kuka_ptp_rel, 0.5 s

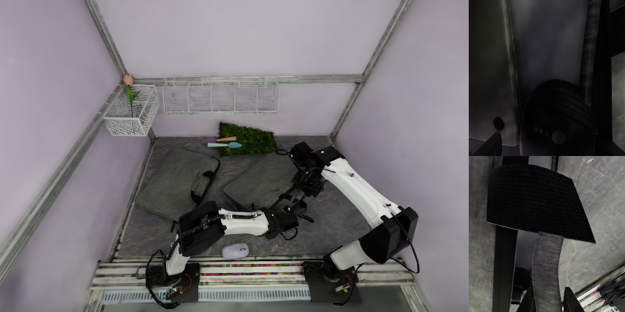R joints 26 87 86 -85 7 65, 254 -210 190, 10 -8 -99, -66 -75 0, 22. L joints -77 114 77 -38 -28 -11, 195 -70 37, 49 -7 -87, -75 -54 -39, 73. Camera -119 72 875, 64 -1 -77, -2 -100 0

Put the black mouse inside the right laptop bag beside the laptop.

R: PTP_REL {A1 0.00, A2 0.00, A3 -0.01, A4 -0.11, A5 0.05, A6 -0.03}
R: GRIP(15.7)
L: PTP_REL {A1 -5.65, A2 -0.59, A3 2.10, A4 -5.80, A5 -1.68, A6 -6.53}
L: GRIP(90.9)
